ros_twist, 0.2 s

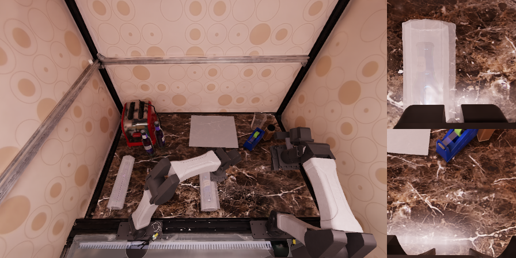R 204 -322 199, 41 1 -91, 3 -100 0, 50. L 202 -58 65, 26 0 -96, 4 -100 2, 0. Camera -125 62 876, 64 -1 -77, -1 -100 0

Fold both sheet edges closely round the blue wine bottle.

right_twist: {linear: {x: 0.000, y: 0.000, z: 0.000}, angular: {x: 0.00, y: 0.00, z: 0.00}}
right_gripper: {position: 0.050}
left_twist: {linear: {x: -0.002, y: 0.006, z: -0.035}, angular: {x: -0.02, y: -0.02, z: -0.03}}
left_gripper: {position: 0.000}
